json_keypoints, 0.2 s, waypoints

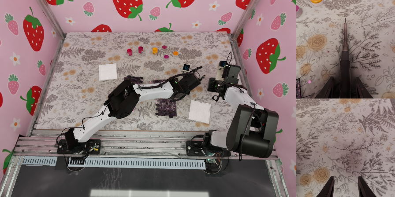R 319 -366 72, 63 -8 -77, -13 -99 0, 39. L 360 -205 14, 72 -19 -67, -27 -96 -1, 35. Camera -168 -40 832, 46 2 -89, 2 -100 -2
{"right": {"points": [243.0, -355.6, 164.6, 322.6, -336.1, 72.0, 314.8, -395.0, 72.0]}, "left": {"points": [274.6, -182.4, 94.8, 353.0, -232.1, 13.8, 367.9, -178.8, 14.4]}}

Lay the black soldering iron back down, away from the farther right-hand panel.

{"right": {"points": [243.1, -355.8, 164.6, 322.6, -335.6, 72.0, 314.8, -395.5, 71.9]}, "left": {"points": [274.5, -182.5, 119.8, 352.7, -231.9, 38.4, 367.7, -178.4, 39.3]}}
